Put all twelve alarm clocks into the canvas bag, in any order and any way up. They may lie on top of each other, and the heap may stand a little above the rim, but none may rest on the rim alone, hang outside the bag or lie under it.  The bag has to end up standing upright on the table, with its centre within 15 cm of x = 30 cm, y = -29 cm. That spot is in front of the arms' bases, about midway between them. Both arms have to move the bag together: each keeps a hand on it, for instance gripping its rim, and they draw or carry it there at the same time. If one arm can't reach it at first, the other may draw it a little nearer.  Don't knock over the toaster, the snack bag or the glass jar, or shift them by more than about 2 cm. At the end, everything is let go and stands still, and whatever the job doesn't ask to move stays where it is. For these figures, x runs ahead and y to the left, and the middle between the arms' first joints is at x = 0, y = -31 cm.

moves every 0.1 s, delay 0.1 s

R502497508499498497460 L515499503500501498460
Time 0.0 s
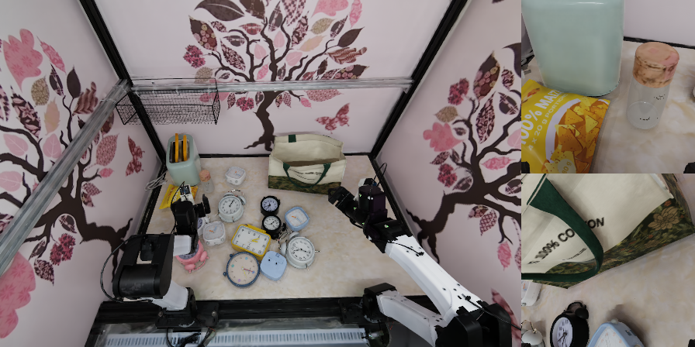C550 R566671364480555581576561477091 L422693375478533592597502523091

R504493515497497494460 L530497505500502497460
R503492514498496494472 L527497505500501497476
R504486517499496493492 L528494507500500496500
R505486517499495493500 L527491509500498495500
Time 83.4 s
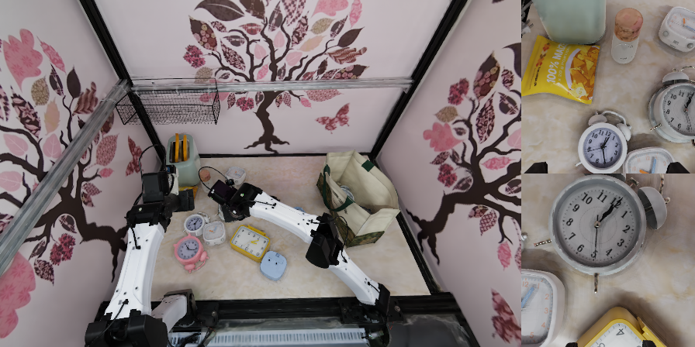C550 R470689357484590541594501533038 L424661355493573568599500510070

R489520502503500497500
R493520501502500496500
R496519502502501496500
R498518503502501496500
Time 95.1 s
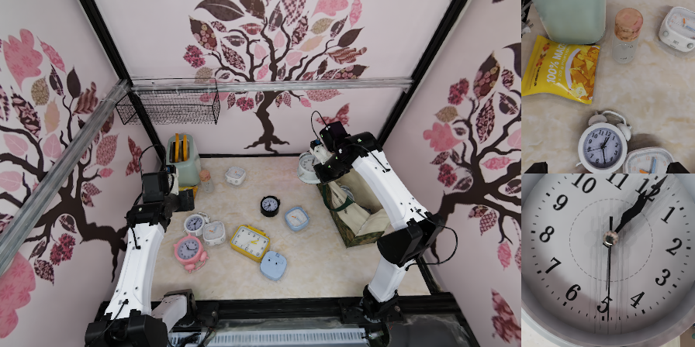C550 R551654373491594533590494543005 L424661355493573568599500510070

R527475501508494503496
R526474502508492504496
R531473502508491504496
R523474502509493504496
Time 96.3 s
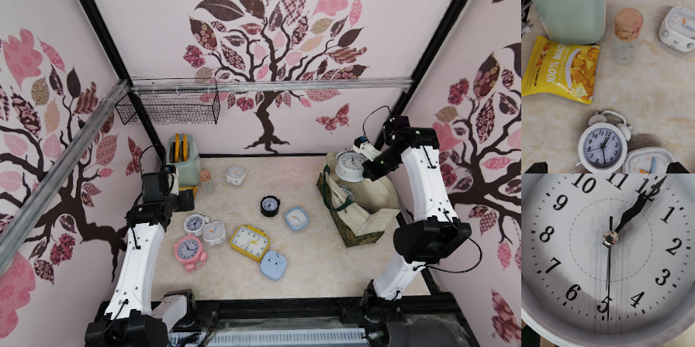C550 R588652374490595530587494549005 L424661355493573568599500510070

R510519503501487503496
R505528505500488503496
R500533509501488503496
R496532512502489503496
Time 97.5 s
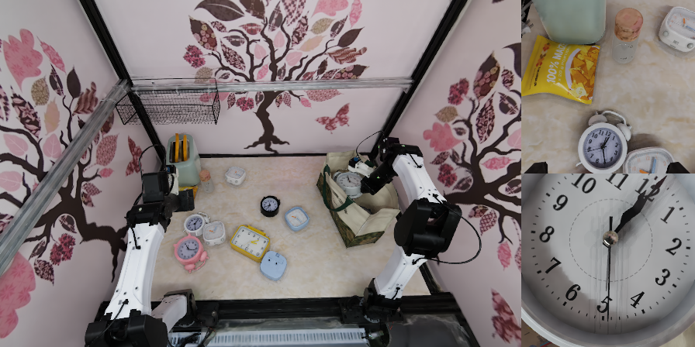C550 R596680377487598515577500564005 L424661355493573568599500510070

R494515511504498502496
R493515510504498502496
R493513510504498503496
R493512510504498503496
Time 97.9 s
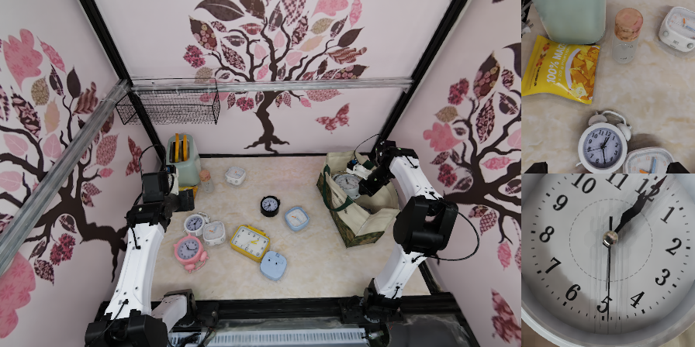C550 R596685378487598515577500564005 L424661355493573568599500510070

R493512510503498503496
R493512509503498503496
R493512509503498503496
R492511508503498503496
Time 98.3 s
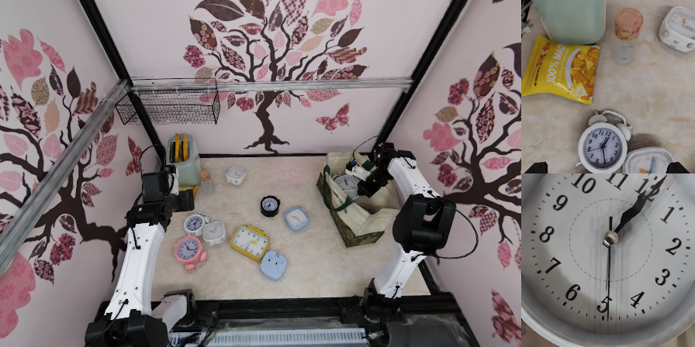C550 R596688379487598515577500564005 L424661355493573568599500510070

R492508507503498503496
R492505506503498503496
R492503506503498503496
R492503506503498503496
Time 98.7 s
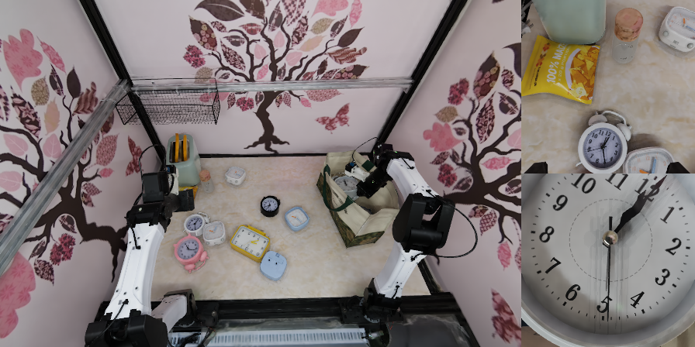C550 R596689380487598515577500564005 L424661355493573568599500510070

R492503506503498503496
R492503506503498503496
R493502505503498503496
R493501504502499502496
R494500502
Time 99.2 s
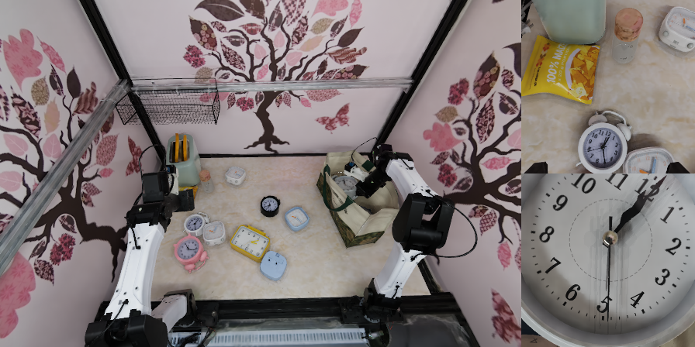C550 R595690381487598517576499565005 L424661355493573568599500510070

R495499500
R497499499
hold
hold
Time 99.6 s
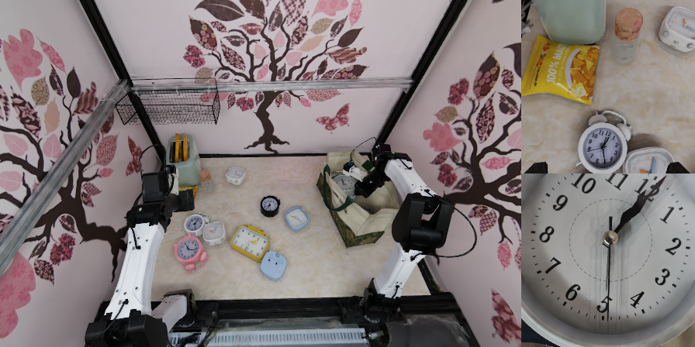C550 R594690382486597518576499565005 L424661355493573568599500510070

R500499498
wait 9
R500503499
R500505499
R500507499
R500507502
R500508503
R500509503
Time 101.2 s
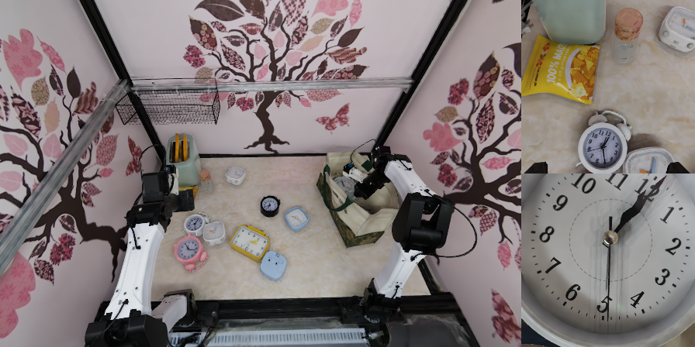C550 R594692381485597517576501565005 L424661355493573568599500510070

R500500500500500500496
R500500500
hold
hold
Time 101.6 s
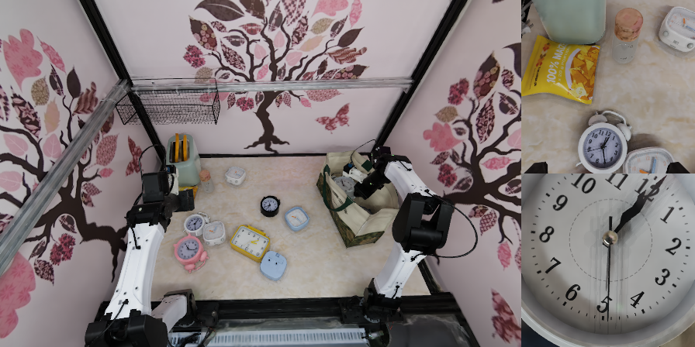C550 R594693381484597518576500565005 L424661355493573568599500510070

R500500501500500500530
R500500501501500500530
R501500501501500499522
R504500502
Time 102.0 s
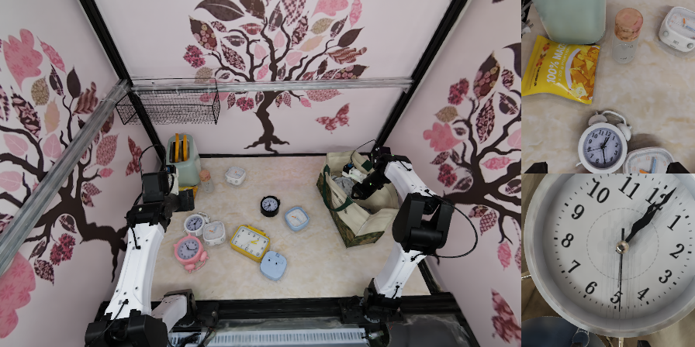C550 R593692381482597518576503565033 L424661355493573568599500510070

R505500501500500497500
R504500501500500497500
R504500500
R504490501500500497500
R504480502500499497500
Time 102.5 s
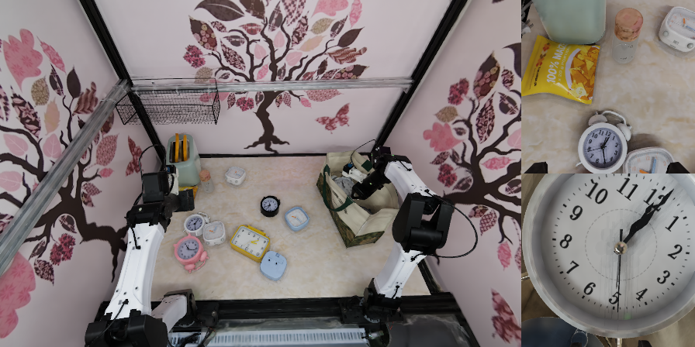C550 R593692381483597518576502565034 L424661355493573568599500510070

R499465500501497497500
R494459495501495497500
R486457487500491497500
R481454482500488497500
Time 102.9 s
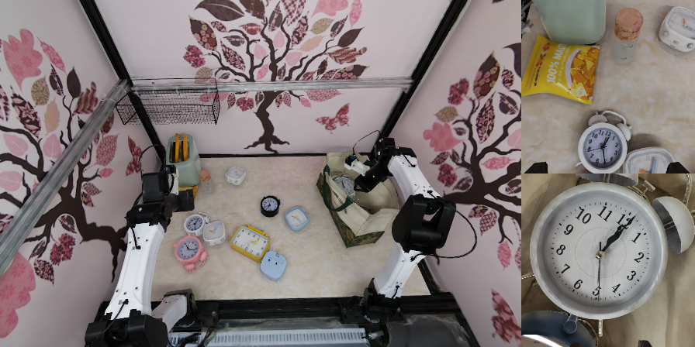C550 R593682384485596523575496566034 L424661355493573568599500510070

R476450480502485496540
R472449478503482495540
R466453475503479494536
R463456474503477494516
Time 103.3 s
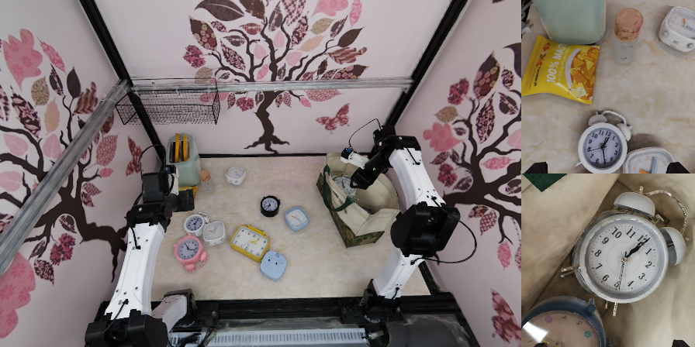C550 R585666381485595526564489576076 L424661355493573568599500510070

R462469474502477493509
R462479475502477493500
R474490480500483494500
R473498484499483493500
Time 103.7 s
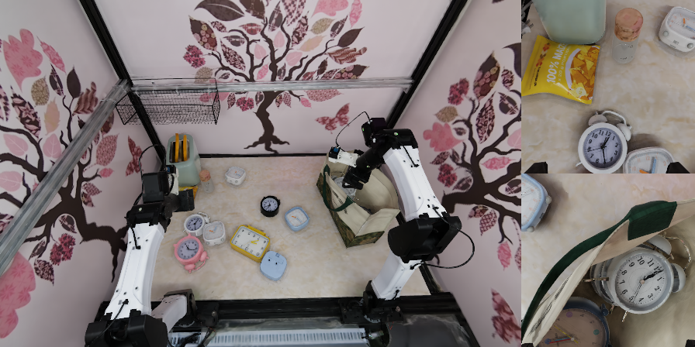C550 R572655375483595528543481589088 L424661355493573568599500510070

R471503486498482492500
R476504489499485494500
R474511489497483493500
R475519491496482492500
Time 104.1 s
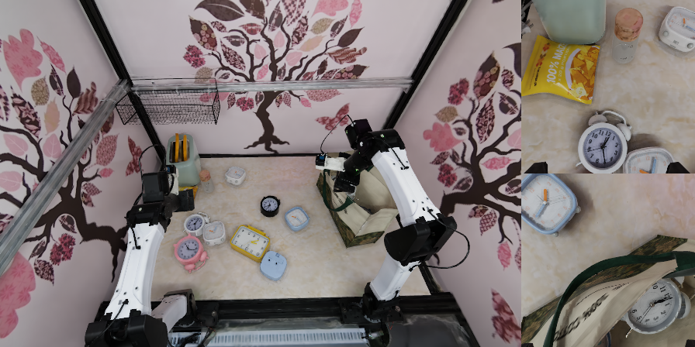C550 R561655371484595525525479595088 L424661355493573568599500510070

R481519493496486493500
R480531494494484493500
R482539499493484492500
R485539501493486492500
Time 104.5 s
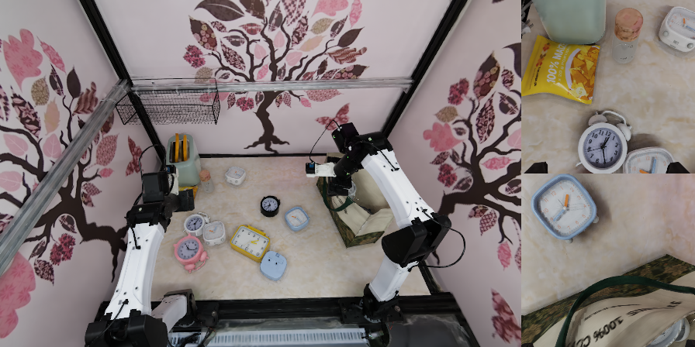C550 R555658368485597521508480598088 L424661355493573568599500510070

R483544503493484492500
R485547503493484492500
R487547503493484492500
R486550503493484492500
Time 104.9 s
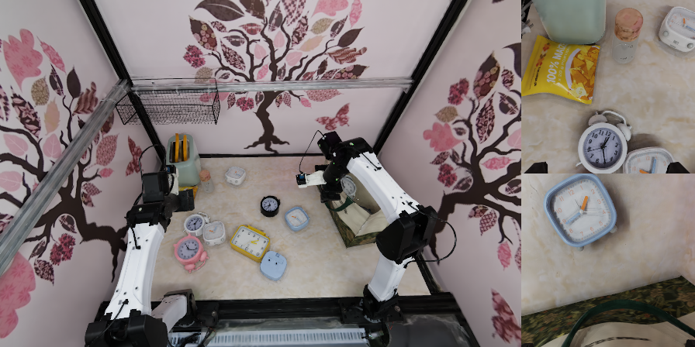C550 R549669368489598514492485599088 L424661355493573568599500510070

R487551503493484492500
R489550502493484492500
R493539502494488494500
R495534501494490495500
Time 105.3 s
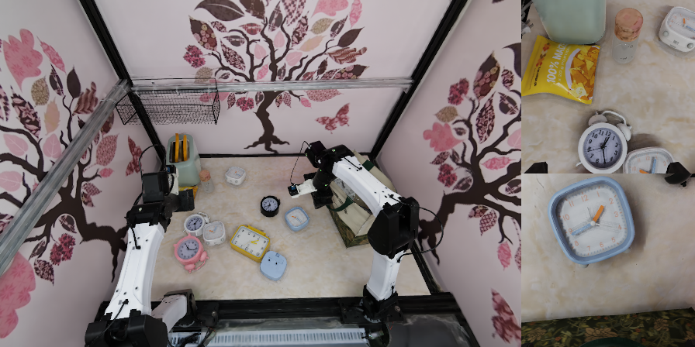C550 R544681369493599508476491597088 L424661355493573568599500510070

R496531499495491495500
R496532497494491495500
R497532496494492494500
R498529497494493495500
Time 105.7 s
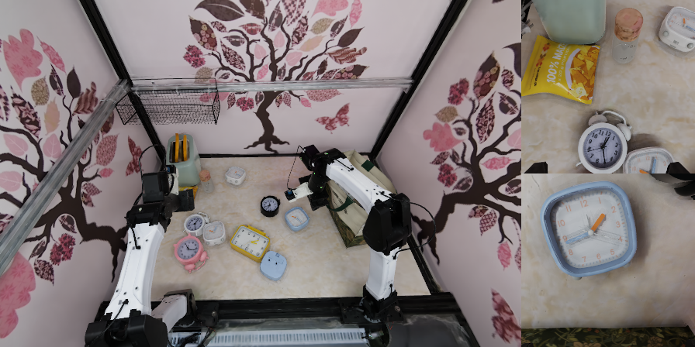C550 R542687370495600506469492595088 L424661355493573568599500510070

R500526496494494495500
R500524496494495495500
R500524495494495495500
R500525494494495495500
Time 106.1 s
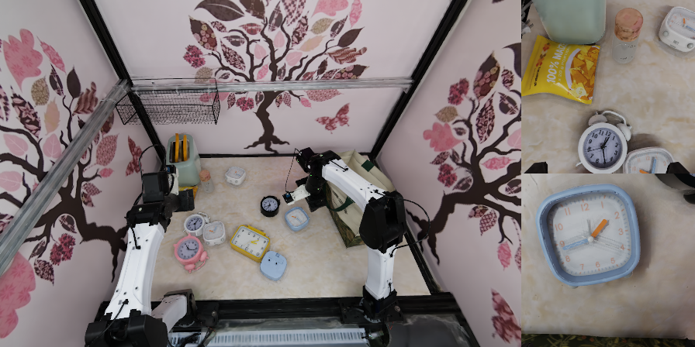C550 R541690370496600505464494593088 L424661355493573568599500510070

R500523494494495496500
R502521494494497496500
R503518494495498496500
R503517493495498496500
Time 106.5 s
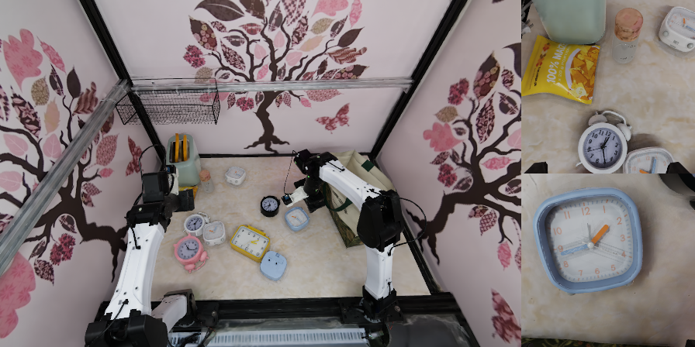C550 R540693371497600504461495592088 L424661355493573568599500510070

R503516493495498497500
R503515493495498497500
R503513494495499497500
R502509496497499498500
